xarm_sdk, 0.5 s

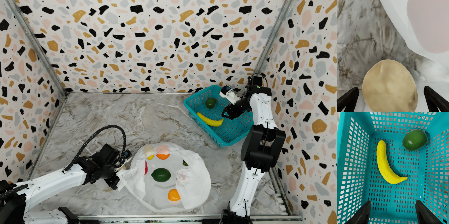R 484 -371 151, 39 30 -87, 62 -78 2, 65. L 221 162 39, 33 -16 -93, -72 -68 -14, 94. Camera -121 -55 888, 63 -2 -77, -1 -100 1
right.set_servo_cartesian([484.3, -371.4, 150.6, 179.0, -29.3, 39.1])
right.set_gripper_position(587)
left.set_servo_cartesian([220.7, 161.7, 39.3, -171.5, -19.5, -49.6])
left.set_gripper_position(850)

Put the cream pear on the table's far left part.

right.set_servo_cartesian([484.0, -389.7, 104.5, 174.3, -37.9, 68.2])
right.set_gripper_position(582)
left.set_servo_cartesian([222.7, 161.5, 27.0, -173.0, -16.3, -48.6])
left.set_gripper_position(805)
